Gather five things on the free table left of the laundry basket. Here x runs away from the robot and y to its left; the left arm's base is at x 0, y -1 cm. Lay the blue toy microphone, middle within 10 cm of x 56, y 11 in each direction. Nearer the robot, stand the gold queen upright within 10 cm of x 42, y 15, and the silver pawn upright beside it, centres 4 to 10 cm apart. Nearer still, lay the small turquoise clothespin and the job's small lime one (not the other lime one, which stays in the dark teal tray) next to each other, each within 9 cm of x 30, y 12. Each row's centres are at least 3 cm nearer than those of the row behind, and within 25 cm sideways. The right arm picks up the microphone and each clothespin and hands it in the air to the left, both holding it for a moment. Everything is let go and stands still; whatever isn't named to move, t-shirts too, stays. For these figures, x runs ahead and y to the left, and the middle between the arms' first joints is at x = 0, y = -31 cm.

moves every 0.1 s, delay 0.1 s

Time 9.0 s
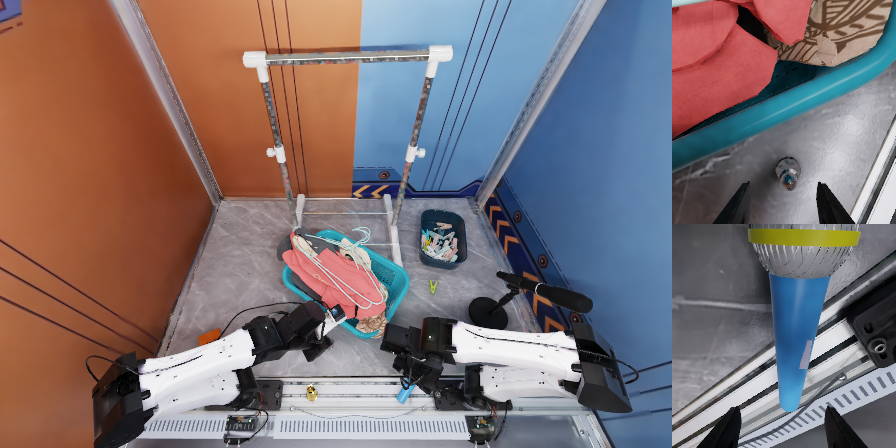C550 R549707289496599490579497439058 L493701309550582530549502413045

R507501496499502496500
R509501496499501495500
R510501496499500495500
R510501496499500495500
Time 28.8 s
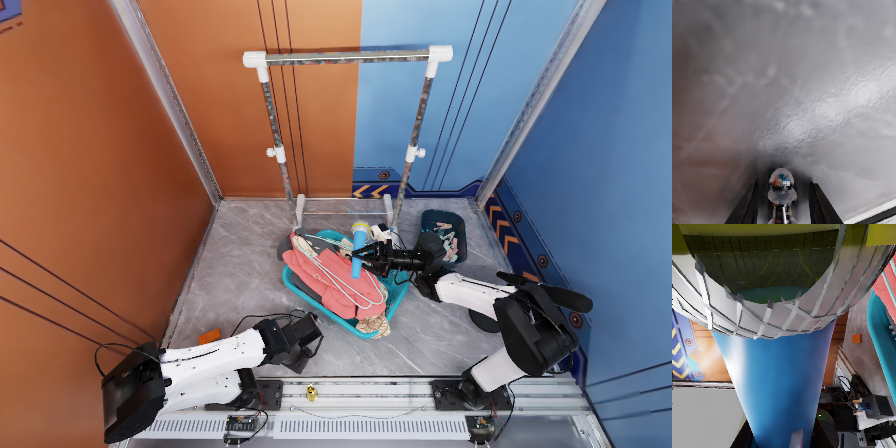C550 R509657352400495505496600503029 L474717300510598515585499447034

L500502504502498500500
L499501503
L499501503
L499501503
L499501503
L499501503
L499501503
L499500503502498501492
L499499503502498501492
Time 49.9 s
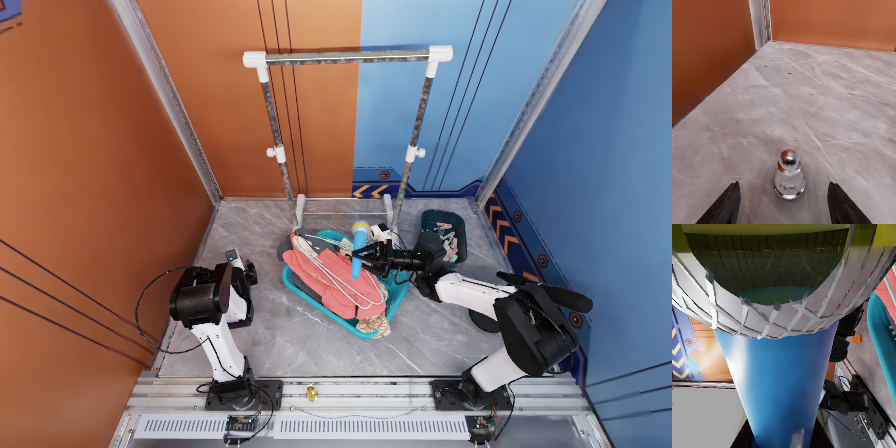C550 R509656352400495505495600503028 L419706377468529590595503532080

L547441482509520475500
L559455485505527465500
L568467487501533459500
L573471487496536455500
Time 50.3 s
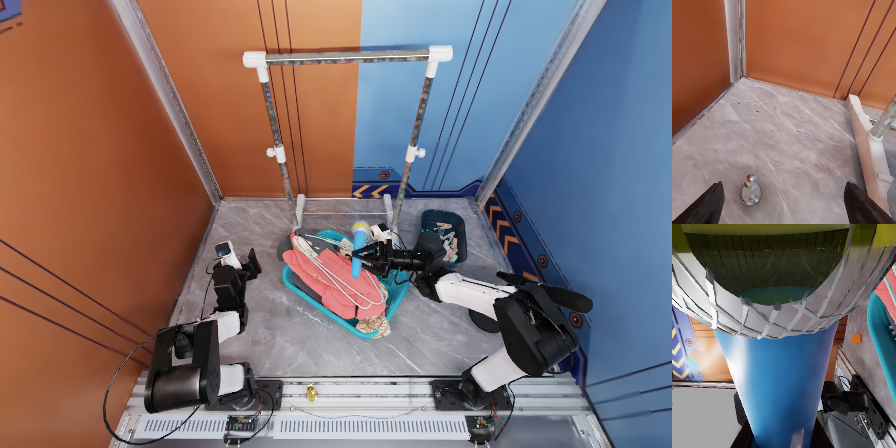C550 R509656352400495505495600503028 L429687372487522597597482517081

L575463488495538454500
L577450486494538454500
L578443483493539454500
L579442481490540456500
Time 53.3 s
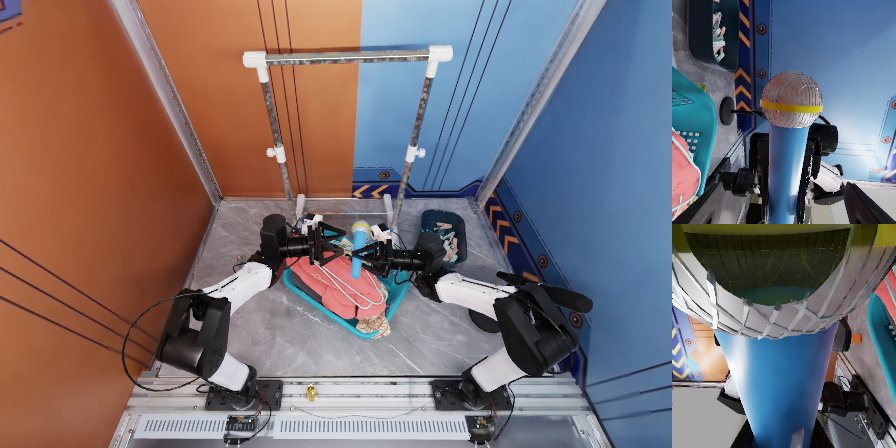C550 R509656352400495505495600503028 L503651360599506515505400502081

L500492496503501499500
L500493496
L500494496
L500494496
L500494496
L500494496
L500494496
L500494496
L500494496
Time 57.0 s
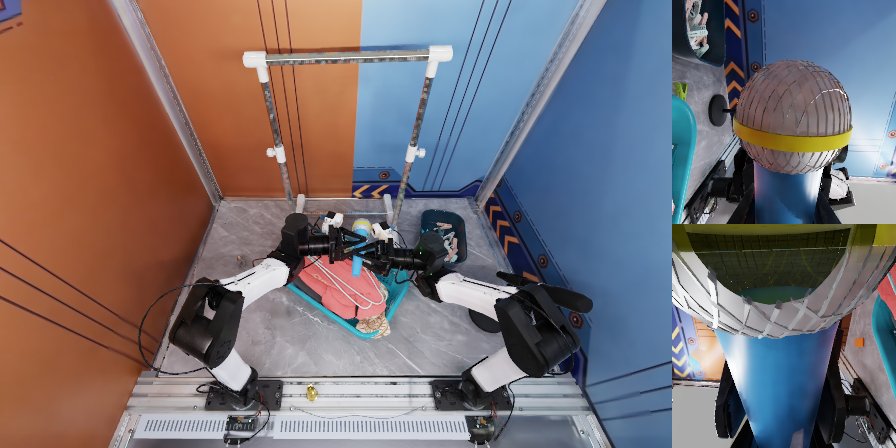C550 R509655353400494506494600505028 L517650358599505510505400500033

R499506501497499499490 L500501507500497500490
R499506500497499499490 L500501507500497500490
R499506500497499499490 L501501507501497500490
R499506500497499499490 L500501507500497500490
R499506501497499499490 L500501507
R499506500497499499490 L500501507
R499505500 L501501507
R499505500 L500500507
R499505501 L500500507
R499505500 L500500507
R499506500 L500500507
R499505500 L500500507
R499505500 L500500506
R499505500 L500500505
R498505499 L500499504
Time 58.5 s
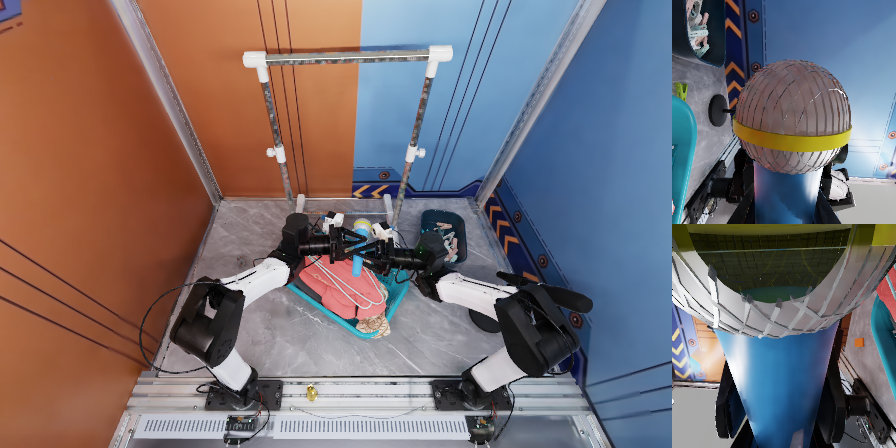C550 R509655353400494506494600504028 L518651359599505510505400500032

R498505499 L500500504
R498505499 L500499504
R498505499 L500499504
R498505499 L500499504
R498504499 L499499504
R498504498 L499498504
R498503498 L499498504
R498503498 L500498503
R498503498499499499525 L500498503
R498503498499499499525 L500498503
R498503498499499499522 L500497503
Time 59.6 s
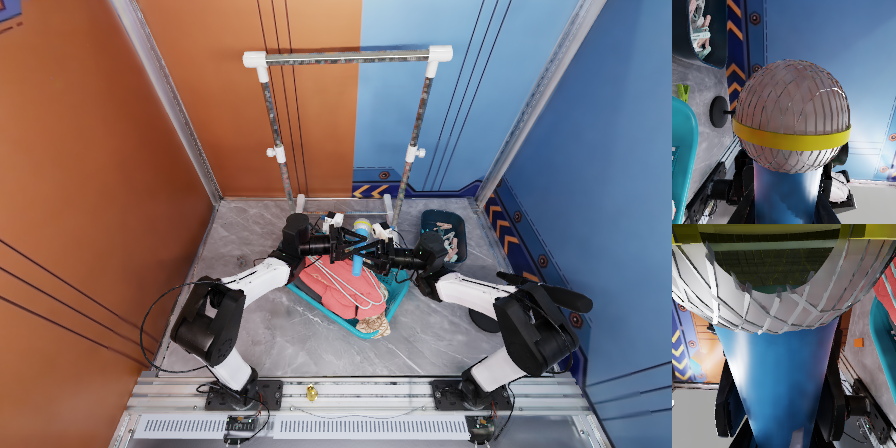C550 R509656353400495506495600502051 L518650361599505514505400500032

L500500497
R500498499 L500503494499503500490
R500497499 L500504493499504500490
R500498500 L500504493499504500490
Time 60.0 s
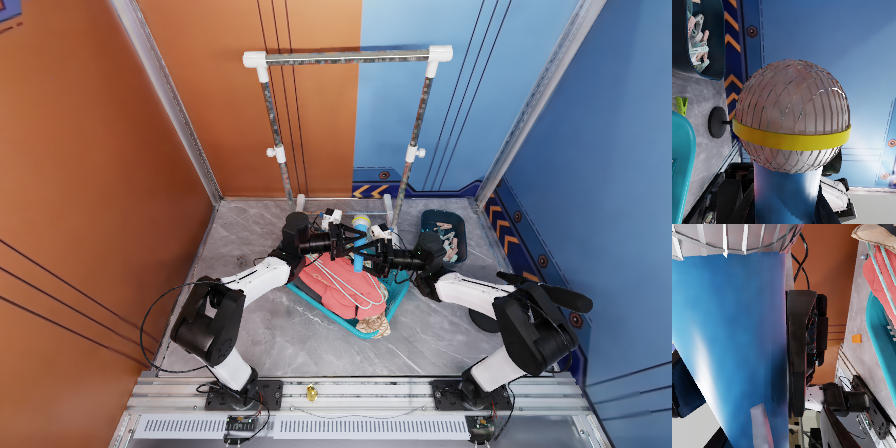C550 R509657353400495505496600501052 L518649362599504516504400498032

R500498500 L500505492498504501490
R515497499 L485504490498504501490
R530496499 L470504488498504501490
R552498502502502499492 L445507491498501503490
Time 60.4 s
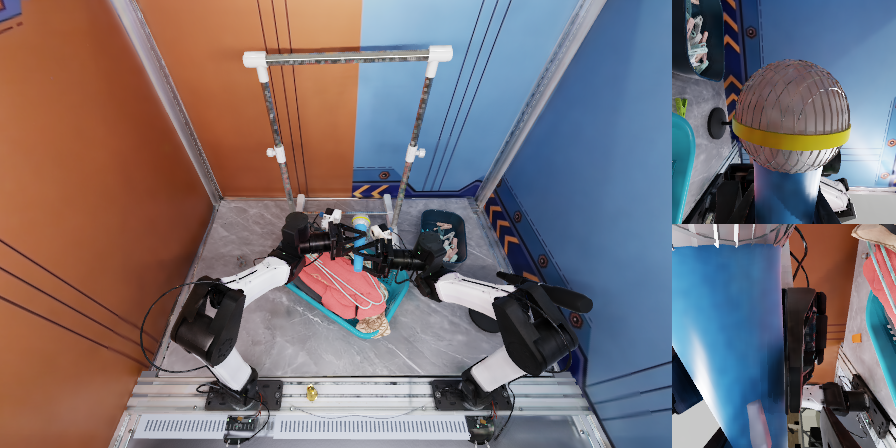C550 R511658353400496505496600500052 L516650363598504518504400498032

R568497507503505498492 L427507491498499505490
R568498519505510495495 L425511497498495510490
R562503528506513491500 L430519502497493513490
R551511535504515487500 L438528507494493517490
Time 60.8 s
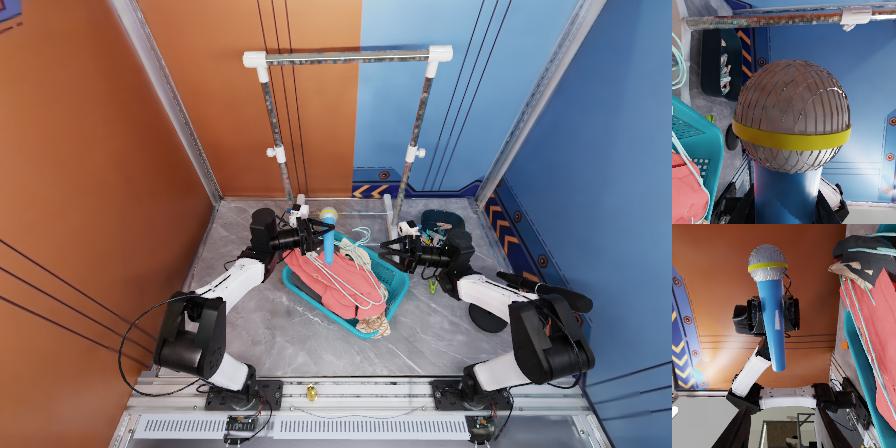C550 R533659361402500517500600501045 L491650369594510533512401497032

R544512541504516485500 L441530511494492520490
R539514542504516482500 L440529517495492524490
R539520545502516479500 L439537522493490528490
R542528547499516475500 L439546528490491532490
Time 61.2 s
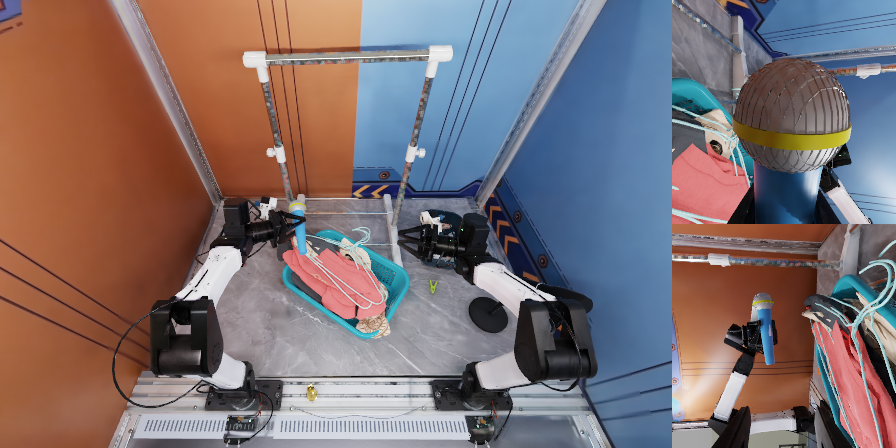C550 R545660373406511531513599504045 L473652379584526548531405498032

R544531548498515471500 L440551529489492534490
R548533550497513465500 L442552531489495536490
R551533552496512461500 L442552531489497537490
R554536553495509457500 L442553530488499538490
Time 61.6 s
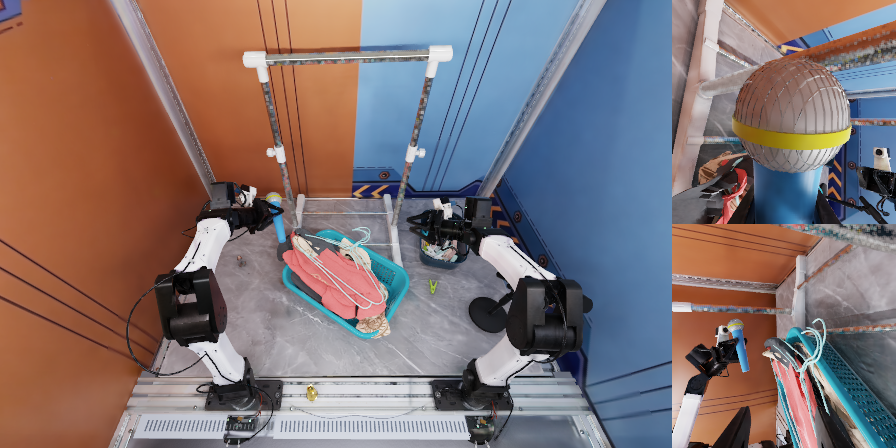C550 R559667394419538545542591500045 L452664399558557558565425508032

R556539550494507455500 L441555528487500539490
R557543547493505454500 L441559525485501539490
R559545543492504454500 L441562522484502539490
R560551539491503453500 L444565516483503536490
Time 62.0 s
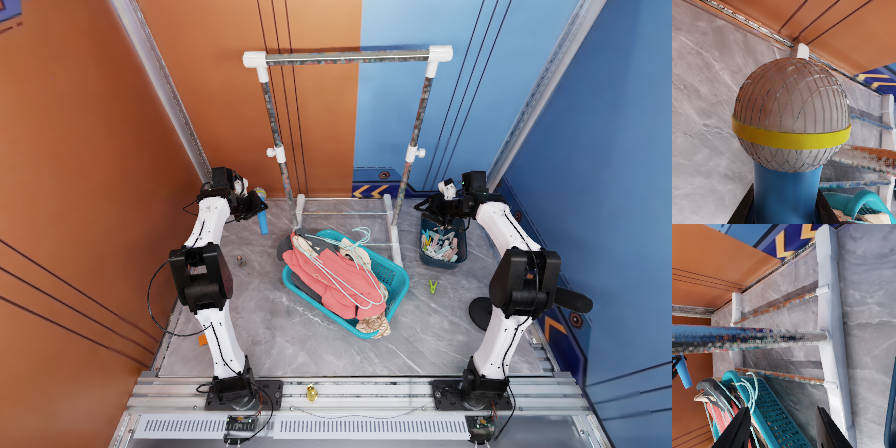C550 R573676414444567548575566494045 L435679416527578556590458515032

R561555536490502452500 L446566511482504534490
R553559524490501459500 L455564503483504528490
R545561515491500465500 L463561500484504523490
R529551502493499477500 L476556494486503515490
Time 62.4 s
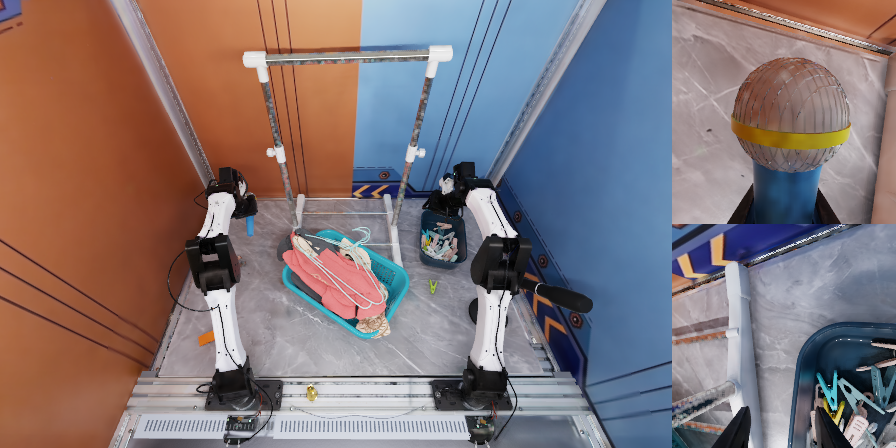C550 R588691425473585545593535490045 L421695424502587549598488517032

R518537501497499485500 L485549494490503509490
R510518501500499491500 L494544491492503504490
R507508503501500494500 L499541491495503501490
R505500504502500496500 L502540490494503498490
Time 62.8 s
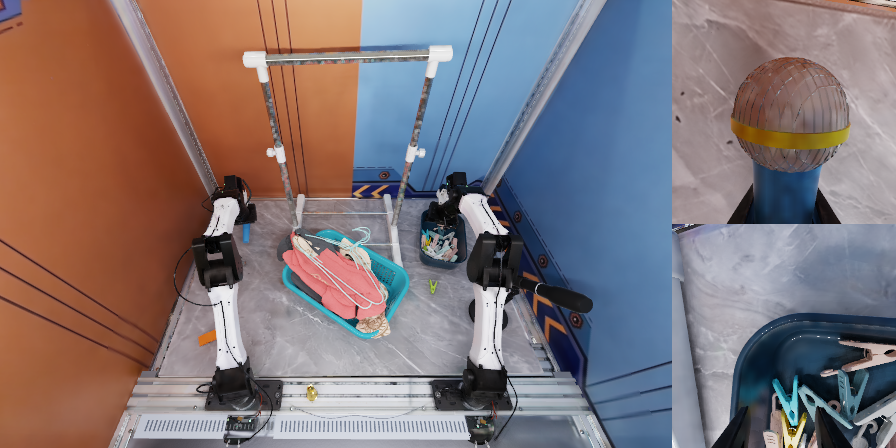C550 R593704424484591538597521489045 L416708425491589544599502516032

R503499504502500497500 L504537489494502497490
R503500503 L504526491495502497490
R503500502 L505521489495502496490
R502500502 L505519488494502496490
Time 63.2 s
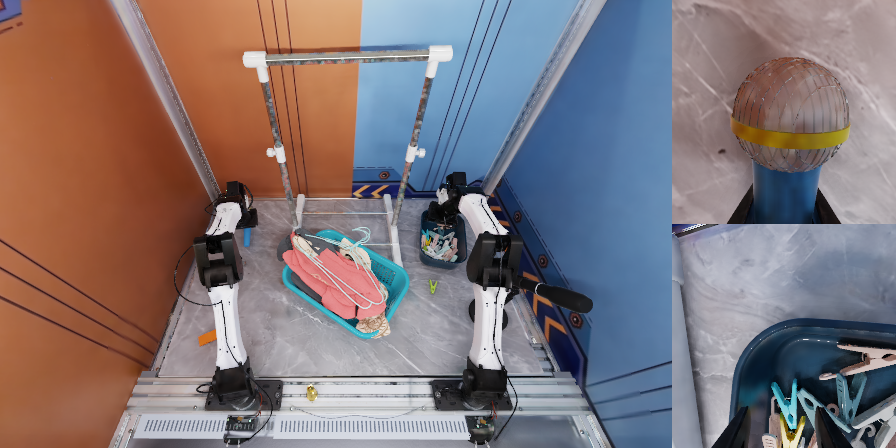C550 R593704425485591539597521490045 L415713426490589545599503516032

R502500501 L506519487494502496490
R502500501 L506519486493502496490
R502501501 L506520485493502496490
R502500501 L506519485492502495490
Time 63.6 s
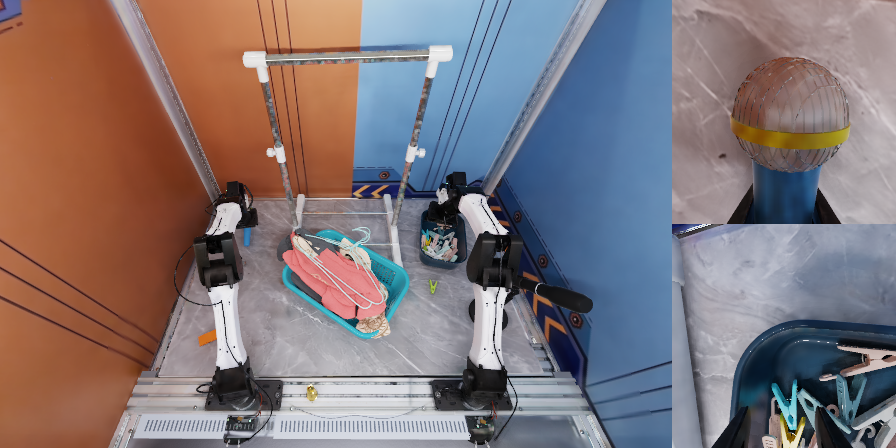C550 R593703425485591540597521490045 L415713427490588546599503516032

R502500501 L506519485492502495490
R502501501 L507518485492502495490
R503500501 L507518485493502495490
R503501501 L507518485493502495490
R502501501 L507518485492502495490
R502500501 L506518484492502495490
R503501501 L506518484492502495490
R503501501 L507518485492502495490
R502501501 L507518485492502495490
R502501501 L507518484492502495490
R503501501 L506518484492502495490
R503501501 L507518484492502495490
R502501501 L507518484492502495490
R502500501 L507518484492502495490
R503500501 L506518484492502495490
R503501501 L507518484492502495490
R502501501 L506517485493502496490
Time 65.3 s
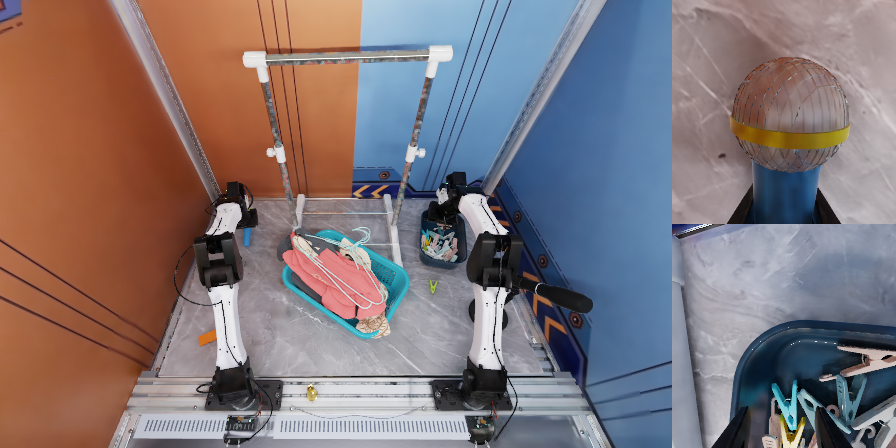C550 R593703425485591540597521490045 L415714426490589545599504516032

R502501501 L506517486493502496490
R503501501 L505516486493502496490
R503500501 L505515487494502496490
R503501501 L505515487494502496490
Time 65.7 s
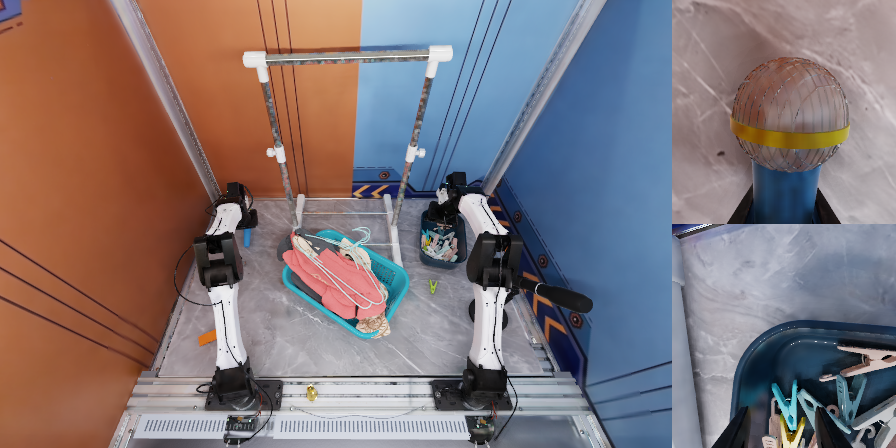C550 R593703425485591540597521490045 L415714426490589545599504515032

R503509505502500498472 L506518487494502496490
R504517510504500498472 L505522487494501496490
R504526511506501498485 L505525487494501496490
R503531511507501498500 L506526487494501496490
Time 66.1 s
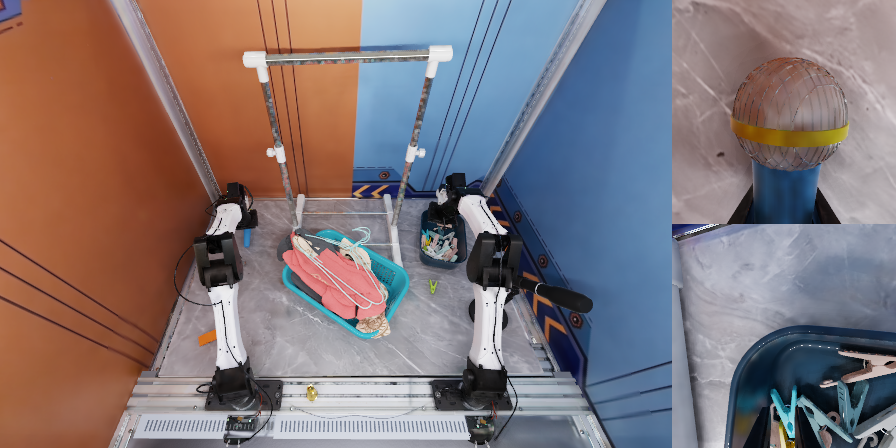C550 R593706426485590541597521490017 L415715426490589545599504515032

R502528510506501498500 L506526487493501496490
R502517511506501498500 L506525486493502496490
R501509511505501499500 L507524486493502496527
R500513506502501499500 L507524486493502496527
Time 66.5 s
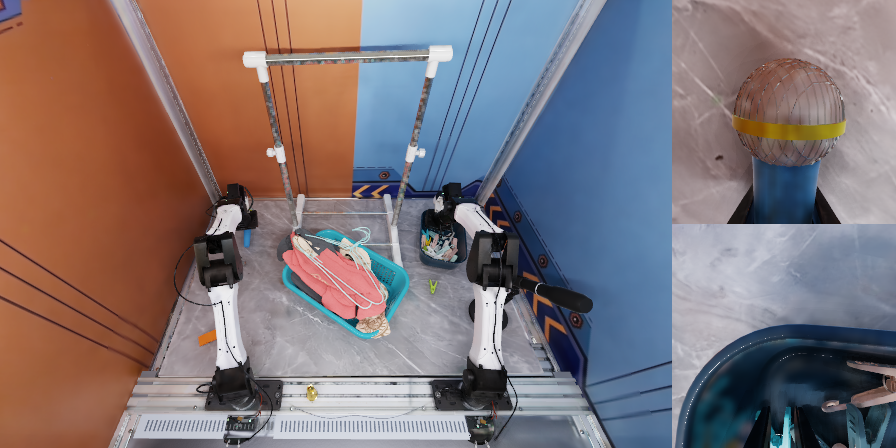C550 R593714428486588545597520491017 L415716426489588546599504515034

R500516501499501499500 L507523486493501496523
R500517498497501499500 L506520487493501496500
R501516496496501499500 L506504488494501496500
R501513496496502499500 L507489488494502496500
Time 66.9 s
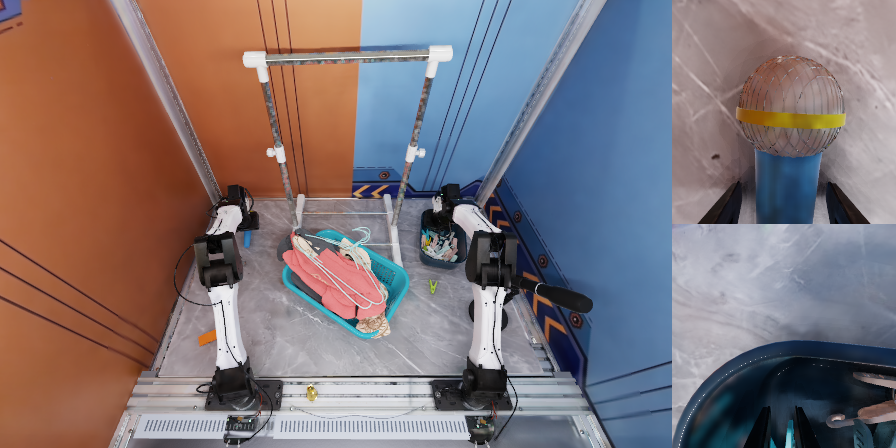C550 R592716428485588545598520491017 L415717426490589545599504515057

R501511495496502499500 L511468478491504498486
R501510495496502499500 L515449469490506500486
R501510495496501499500 L526445448485510502492
R501510495496501499500 L534438431483512504500
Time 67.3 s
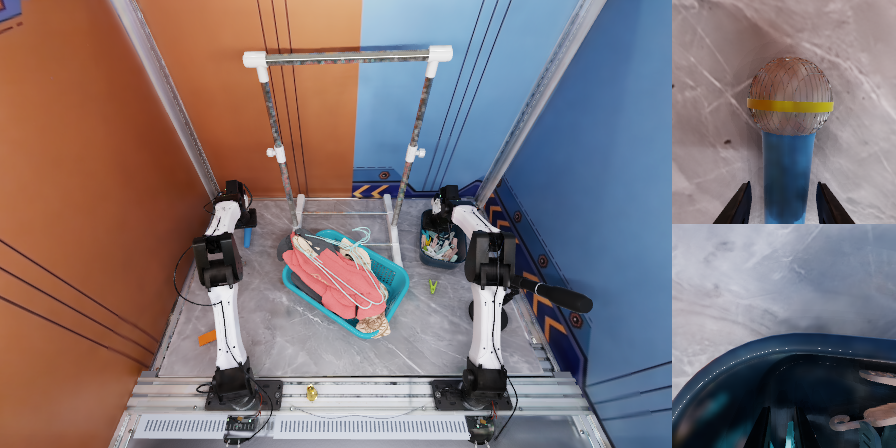C550 R592718428485589543597520491017 L415710422490591540599505513044

R501509495497502499500 L543440420481515504500
R502507496497502499500 L547451412479517504500
R502506497 L544466407477517504500
R502506497 L541478402475517504500
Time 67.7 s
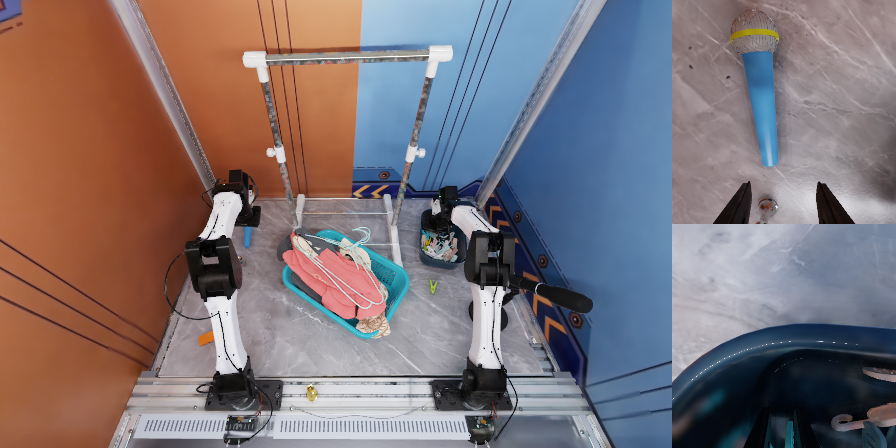C550 R592719427485590542597520491017 L428689401489595530599513496044

R502506498 L538482400476517505500
R502506498 L538481400477518505500
R502506498 L537481400479519504500
R502505498 L536482401480520504500
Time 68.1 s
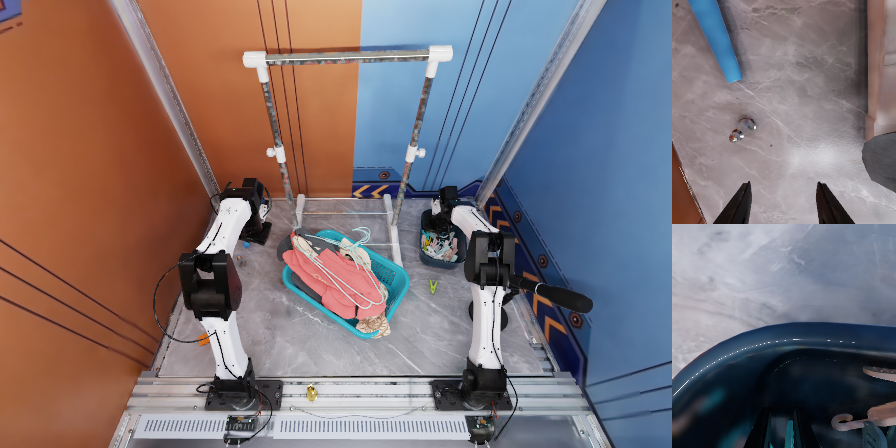C550 R592719427485590542597520490017 L438684378487598517596517479044

R502505498 L535487399480522504500
R502505498 L535490399480523505500
R502505498 L536493400481526504500
R502505498 L536494401483527504500
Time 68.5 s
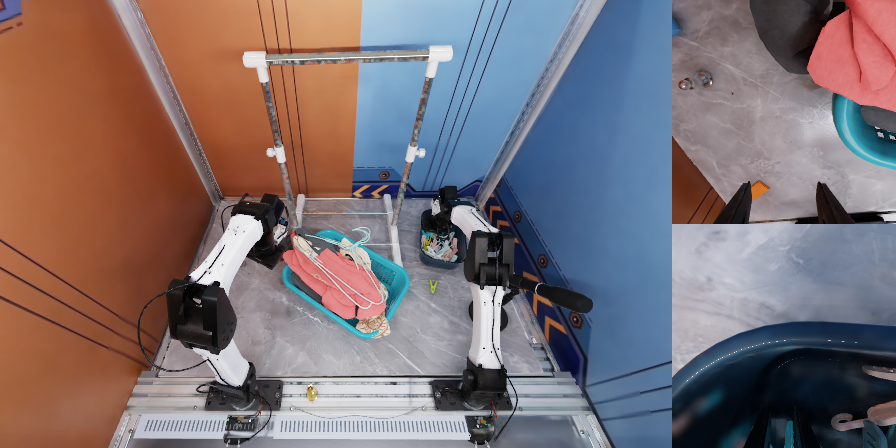C550 R592719427486590541597520489017 L453678350484598508585518451044

R502505498 L537496403485529503500
R502504498 L537498405486531502500
R502504498 L536500406488532501500
R502504498 L534502407488532499500
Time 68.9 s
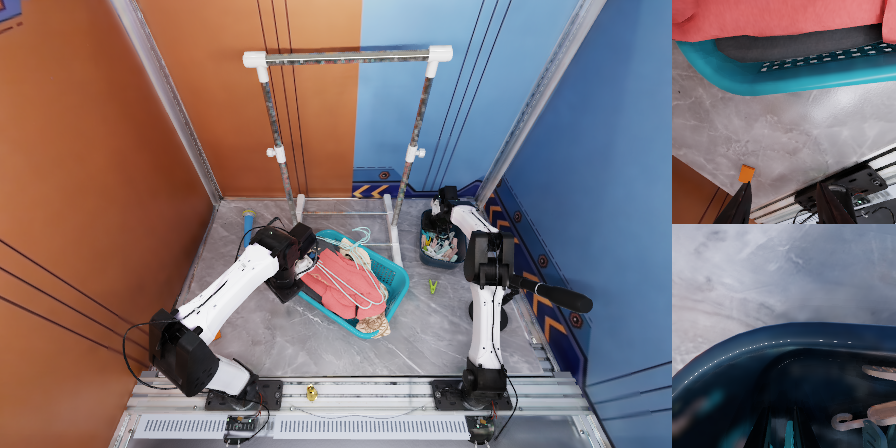C550 R592719427486590541597520489017 L467676324486598510559516421044

R502504498 L530504406488532498500
R502504498 L526505406488532497500
R502504498 L518513407487531497500
R502504498 L511519409487530497500
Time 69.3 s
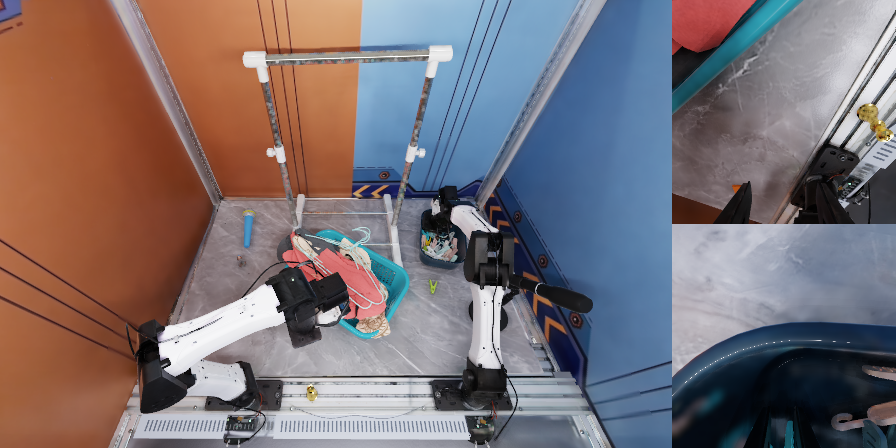C550 R592719427486590541597520489017 L480677298496599510520511403044

R502504498 L504532427489522499500
R502504498 L501541444490515499500
R502504498 L496541467492506500500
R501504498 L495536481494501500500
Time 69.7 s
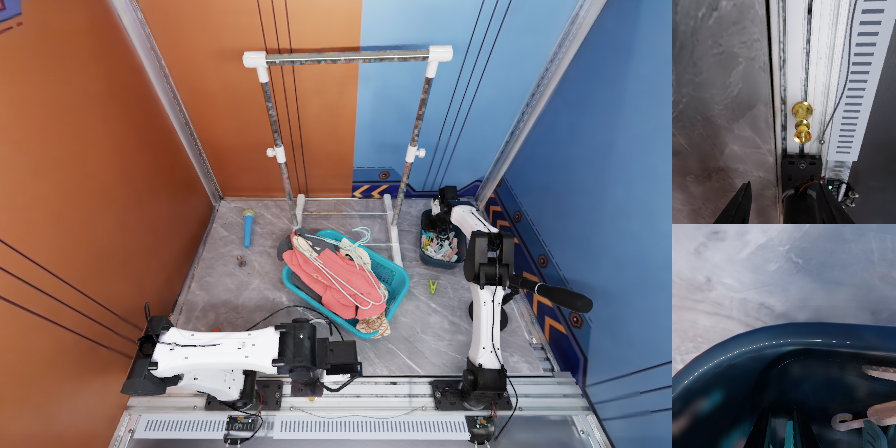C550 R592719427486590541597520489017 L482688280500600504495504400044

R501504498 L494520489495499500500
R501504498 L493509491495498501500
R501504498 L490503492495498502500
R501504498 L486503492495499504500
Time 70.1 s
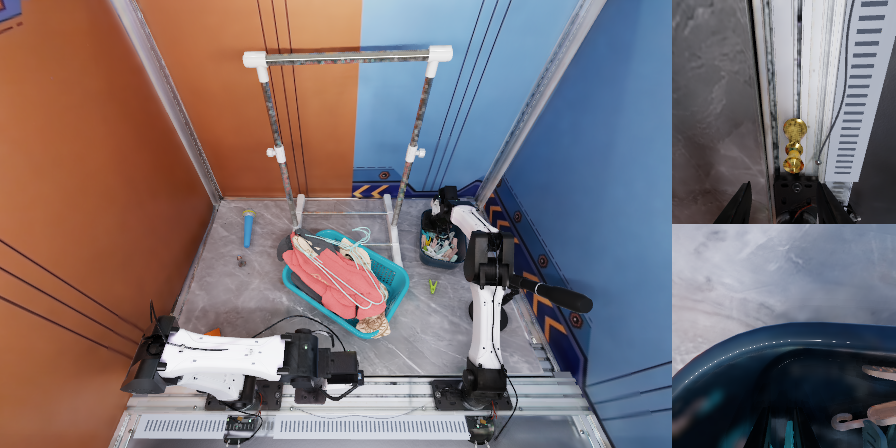C550 R592719427486590541597520489017 L484692279504600504496504400044

R501504498 L484503492496499505500
R501504498 L483503492496499505500
R501504498 L483503492496499505500
R501504498 L483503492496499505500
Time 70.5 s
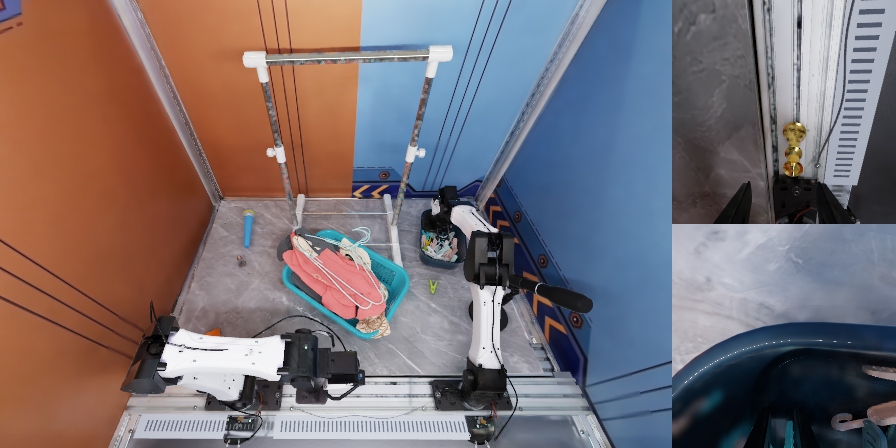C550 R592719427486590541597520489017 L485692279505600504496504400044

R501504498 L482503492496499506500
R501504498 L482503492496499506500
R501504498 L482503493496499506500
R501504498 L482503493496500506500
R501504498 L482503493496500506500
R501504498 L482503492496500506500
R501504498 L482503492496500506500
R501504498 L482503493496500506500
R501503498 L482503493496500506500
R501504498 L482503493496500506500
R501504498 L482503493496500506500
R501504498 L482503493496500506500
R501504498 L483503493496500506500
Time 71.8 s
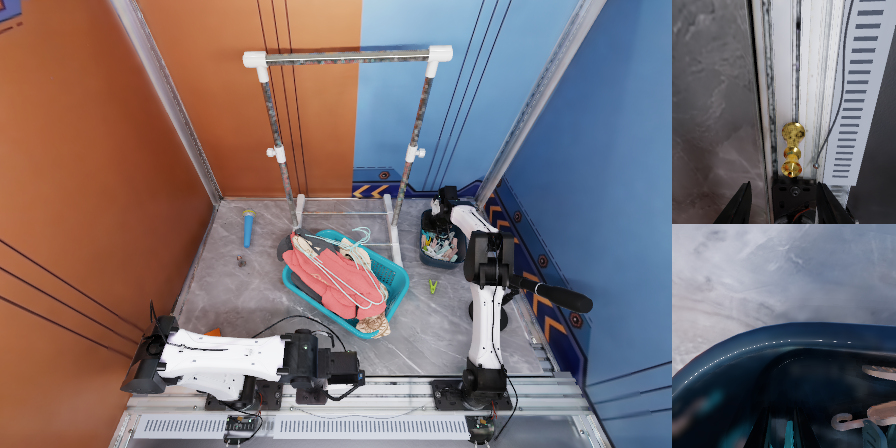C550 R592719427486590541597520489017 L484692278504600503496503400044

R501504498 L486502495497500505500
R501504498 L491501496498499503500
R501504498 L494501498
R501504498 L495501498
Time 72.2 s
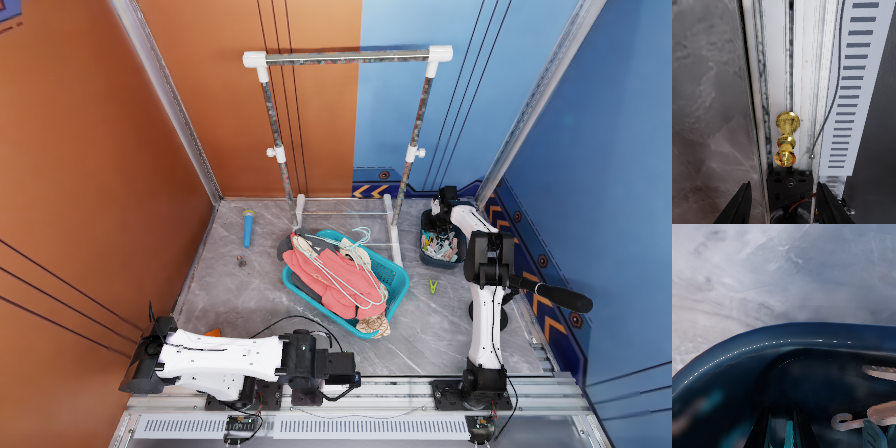C550 R592719427486590541597520489017 L482692278501600501496501400044

R501504498 L496501498
R501504498 L496501498
R501504498 L496501499
R501503498 L497510499
R501502498 L497519500
R501502497 L498527500
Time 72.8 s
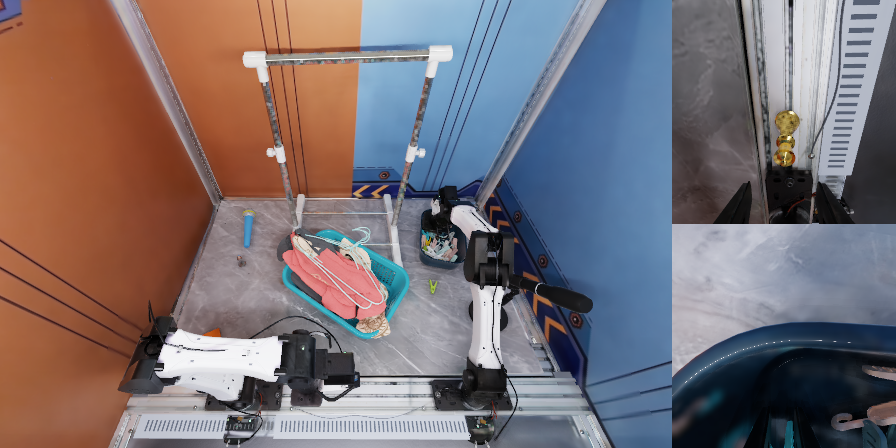C550 R592719427486590541597520489017 L480695277500600501497501400044

R501501497 L502528500
R501502497 L506524500
R501502497 L507519500
R501501497499500500493 L507512500
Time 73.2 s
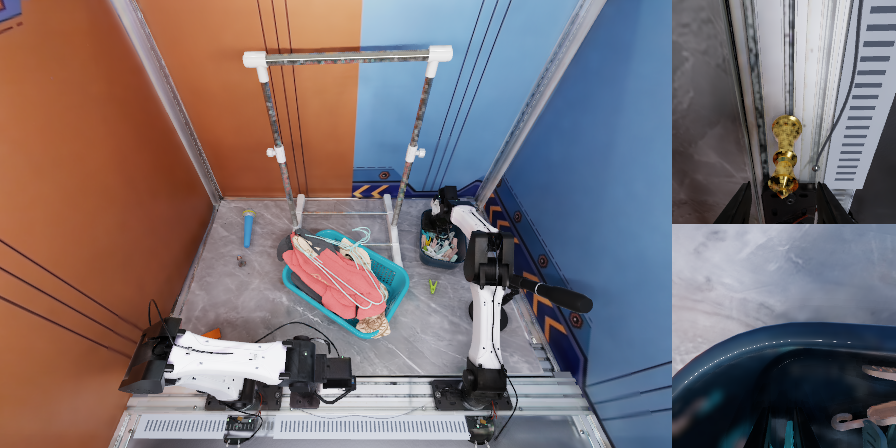C550 R592719427486590541597520489017 L479702277499600501497501400044

R501502497499500500493 L505507500
R500501497 L504504500
R498501497 L502504499
R498501497 L500504499
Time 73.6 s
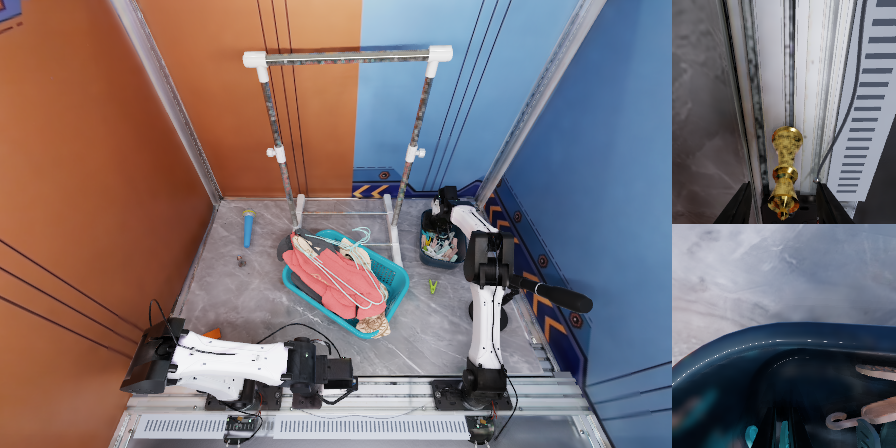C550 R592719427488590541598518488011 L481703277501600501497501400044

R498501497 L499504499
R498501497 L499504500
R498501497 L499503500
R498501498 L499503499
R497501497 L499503499
R498501498 L499503499
R498501497 L499503500
R499501498 L499503500
R498501498 L499503500
R498501498 L499503500
R498501498 L499503500
R499501498500499501490 L500502500
R499501498500499501490
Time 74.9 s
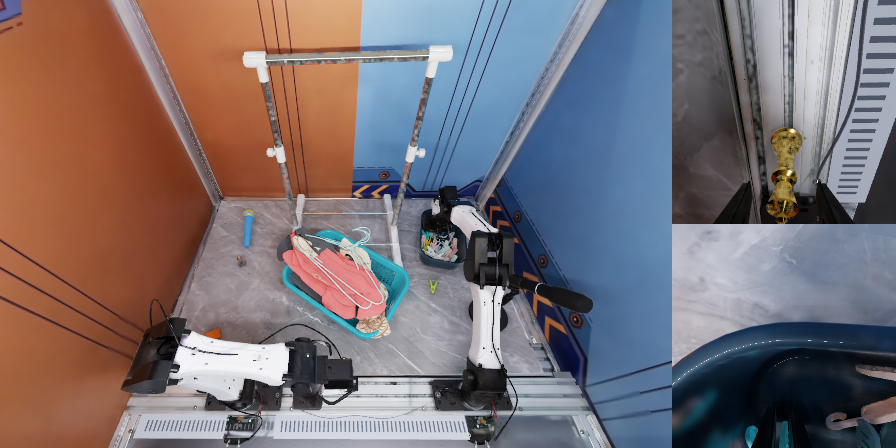C550 R593719427488590541598518488007 L481704277500600500497500400044

R497501498
R497501497
R498501498
R498497498
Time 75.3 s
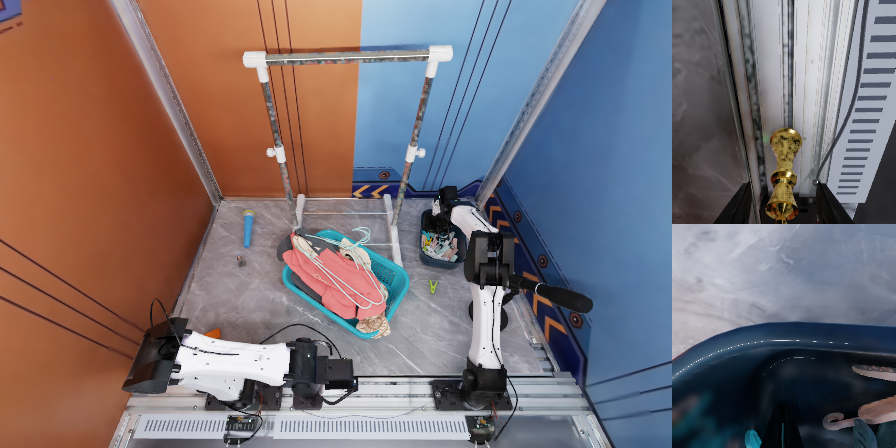C550 R593719427488590541598518488003 L481704277500600500497500400044

R498493498
R497489498
R497484499
R497477498
R497469497
R497457498
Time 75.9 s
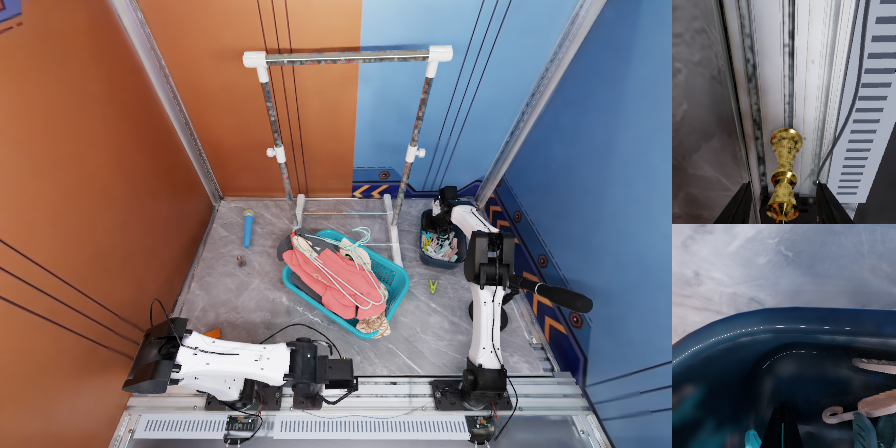C550 R593719425488591539598518488003 L481704277500600500497500400044

R497445499503499501498
R497439502506499501498
R497434506508499501498
R497442507509499501498
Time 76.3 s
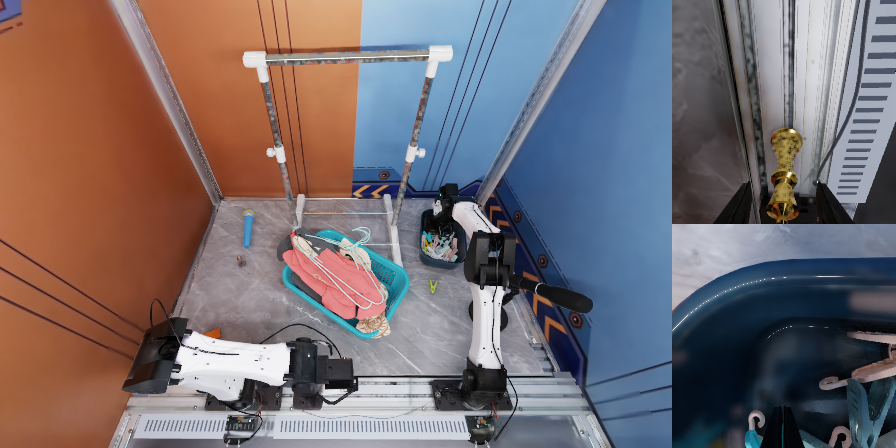C550 R593717422488594532598517486003 L481704277500600500497500400044

R497445509511499501498
R498450511512499500498
R498451512512499500498
R498451512512499500498
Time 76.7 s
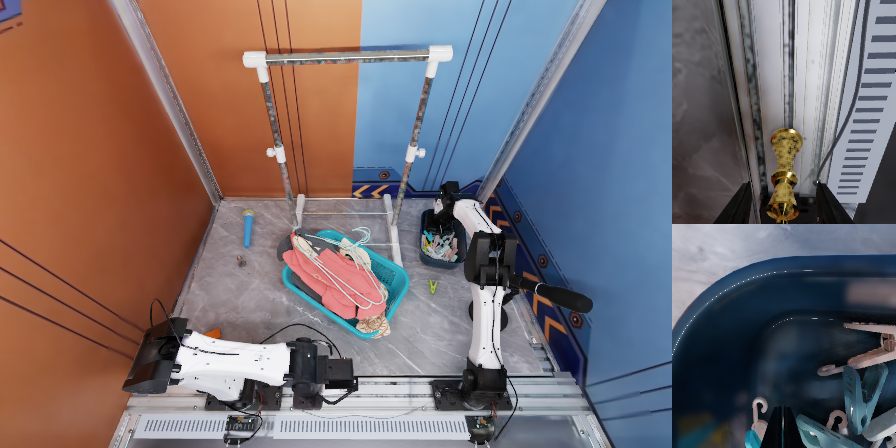C550 R593715421488594530598517486003 L481704277500600500497500400044

R498451512512499501498
R498451513513499501498
R498451514513499500498
R498451514513499500498
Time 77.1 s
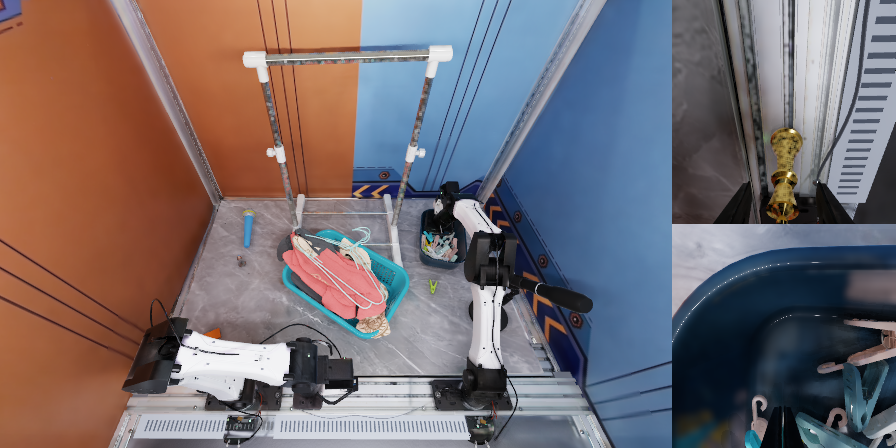C550 R593715420488595530598517486003 L481704277500600500497500400044

R498451514513499500498
R498451514513499501498
R498451514513499501498
R498453513512499500498
R498459513511499500498
R498462512510499501498
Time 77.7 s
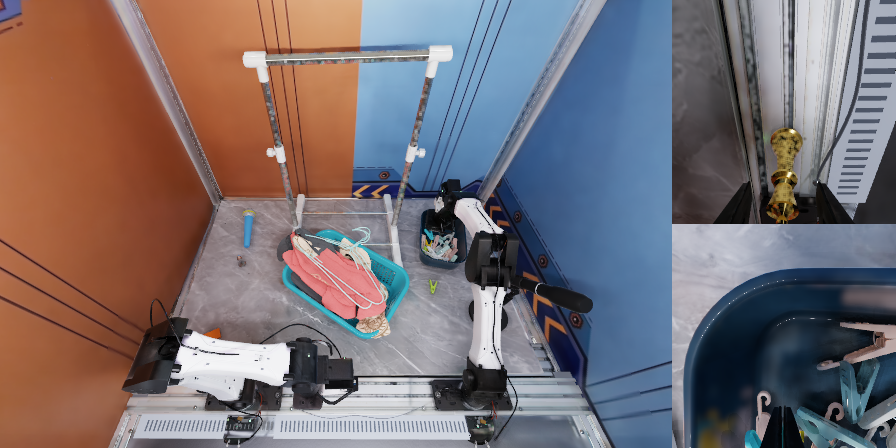C550 R593712421488594532598517486003 L481704277500600500497500400044

R498463511510499501498
R498464511510499501498
R498464511510499501498
R498464511510499501498
R498464511510499501498
R498464511510499501498
R498467510509499501498
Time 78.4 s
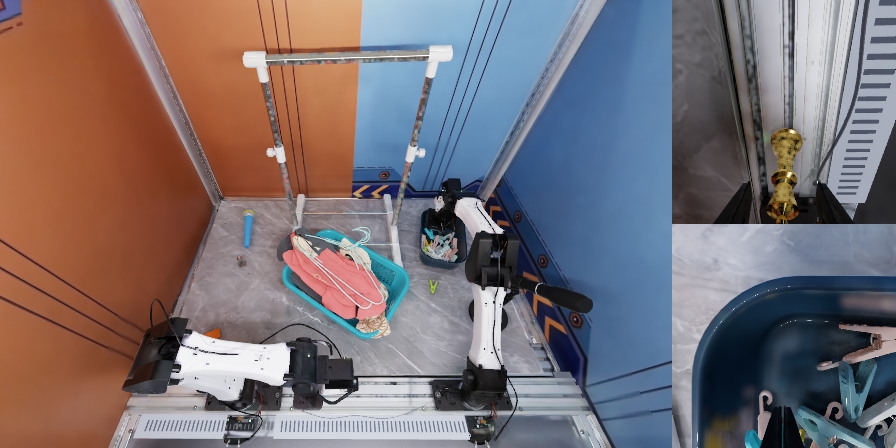C550 R593710421488594533598517487003 L481704277500600500497500400044

R498475509508499500498
R499488506504499500498
R499499503
R499504502
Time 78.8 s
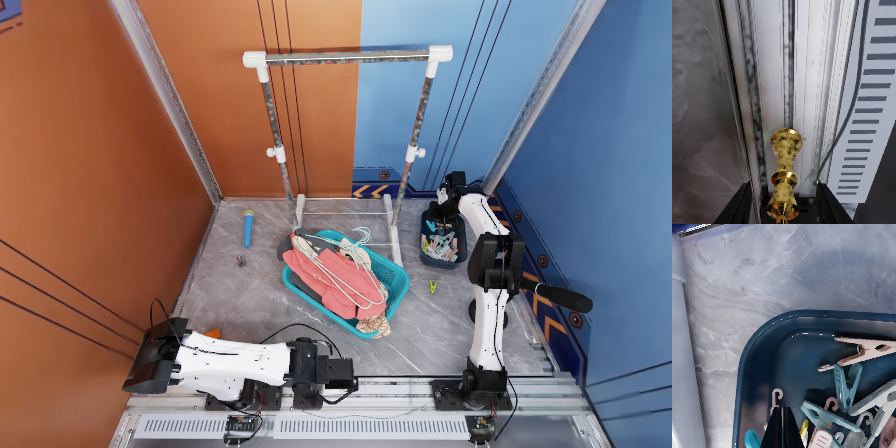C550 R592701424488591540598518488003 L481704277500600500497500400044

R499505501
R499506500
R499507500
R499507500
R499507500
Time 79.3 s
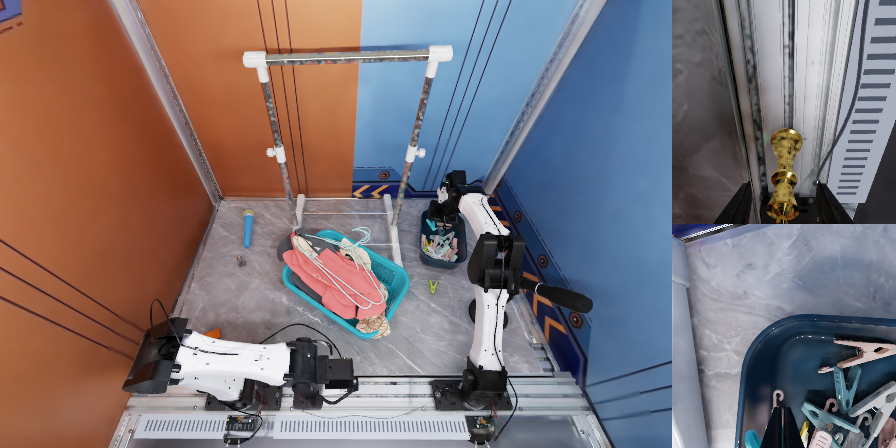C550 R592700424488590541598518488003 L481704277500600500497500400044

R499508499
R499508499
R497495490499500501498 L499500500500500500465
R495481482499500502498 L499500500500500500465
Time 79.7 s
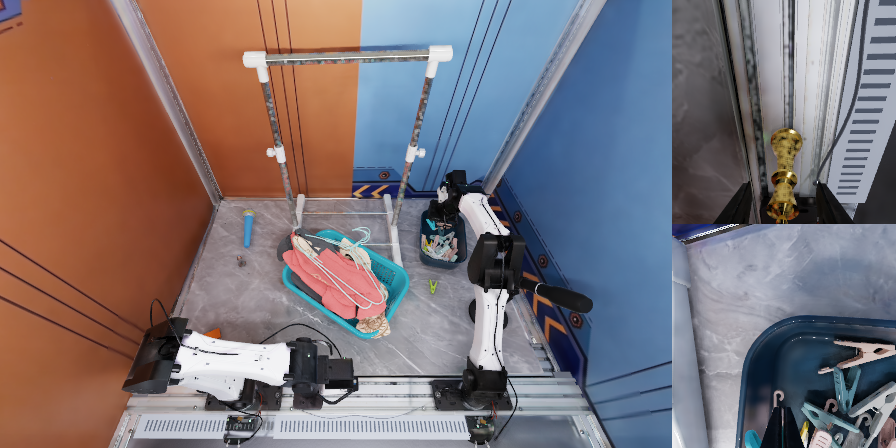C550 R592700424488590541598518488003 L481704277500600500497500400027

R481465469502501510498 L500500500500500500482
R468453462505503517498 L500500500500500500492
R453455457507504526498 L500500500500501500492
R441460462509505531498 L499500500500501500492
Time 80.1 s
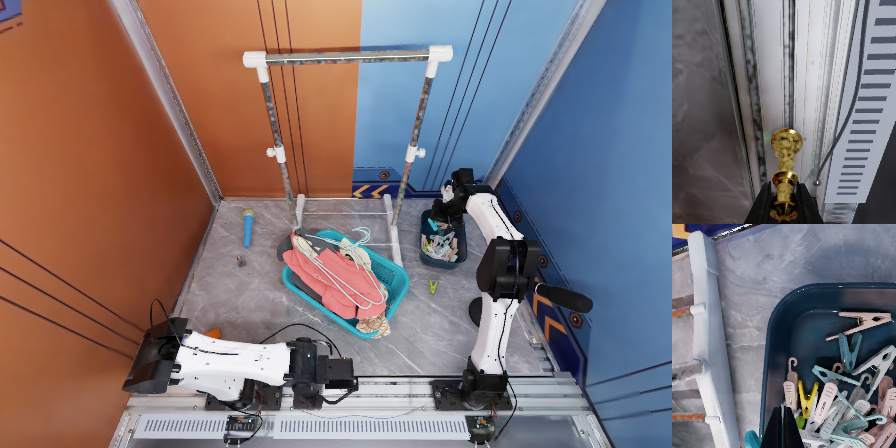C550 R587685412479587546595530487003 L481704277500600500497500400018

R434471463508503536498 L499491501
R432477464507502539498 L498483502
R432479464506501540498 L494482509500493500490
R433478463506500541498 L489486515500487501490
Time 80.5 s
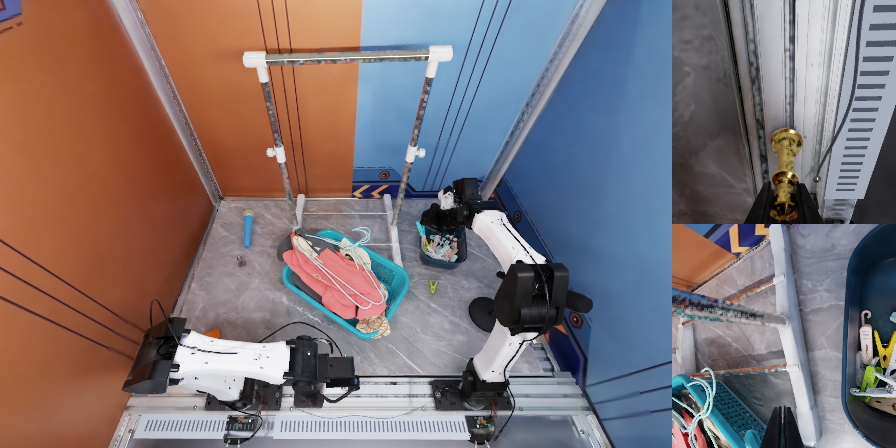C550 R570677398457574552582556487003 L482701278501600500497500400018

R431476464507497541498 L480493524500475502490
R431475465507495541498 L478497528500467502490
R434474469506494539498 L476498531500461501490
R436473471506493537498 L474500531499459501490
